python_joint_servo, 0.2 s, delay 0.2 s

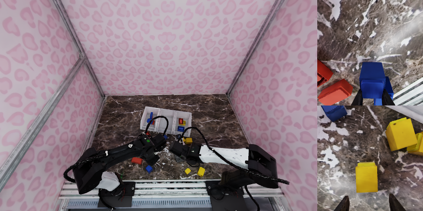R joints 64 84 47 -36 20 46, 181 -69 54, 41 9 -91, 25 -97 1, 53. L joints -54 81 53 -59 0 -10, 137 114 66, 2 -3 -100, -70 -72 1, 24. Camera -116 58 889, 64 1 -77, -1 -100 -1
right.servo_j([1.110, 1.461, 0.827, -0.634, 0.346, 0.796])
right.gripper.move(0.053)
left.servo_j([-0.947, 1.417, 0.917, -1.025, 0.004, -0.166])
left.gripper.move(0.024)

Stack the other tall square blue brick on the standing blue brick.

right.servo_j([1.116, 1.461, 0.829, -0.633, 0.341, 0.797])
right.gripper.move(0.054)
left.servo_j([-0.936, 1.442, 0.867, -0.939, -0.022, -0.151])
left.gripper.move(0.000)
